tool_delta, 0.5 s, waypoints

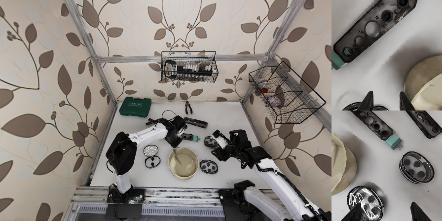R 258 738 353, -36 80 48, 81 1 59, 60. L 21 782 426, 14 97 20, 68 6 -73, 33. Camera 887, -3 75 66, 100 4 0

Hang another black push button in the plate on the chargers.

R500500500500500500499 L426467465518520425501
